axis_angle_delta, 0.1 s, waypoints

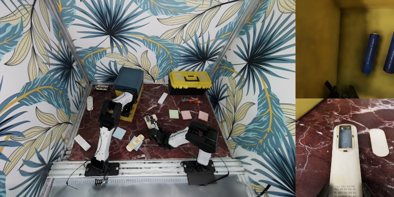R 262 -15 15, 75 25 -61, 33 -95 2, 43. L 360 209 20, -16 34 -93, 96 -17 -23, 17. Camera -113 76 901, 60 -6 -80, -3 -100 5

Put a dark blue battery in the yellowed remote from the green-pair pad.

right rotation: 0.37 0.01 -0.93 0.2; gripper: 0.0
left position: 3.3 -1.5 2.2; rotation: -0.66 -0.74 0.08 10.9; gripper: 1.8
